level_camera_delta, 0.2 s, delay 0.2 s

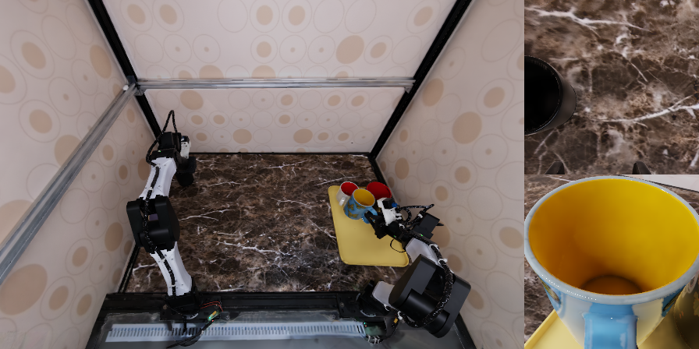R 427 757 419, -44 42 79, 88 2 47, 16. L -307 709 625, 5 81 58, 100 -3 -4, 37. Camera 885, 1 77 63, 100 -1 0

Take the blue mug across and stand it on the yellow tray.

R507508501498503499484 L463515519497481503501
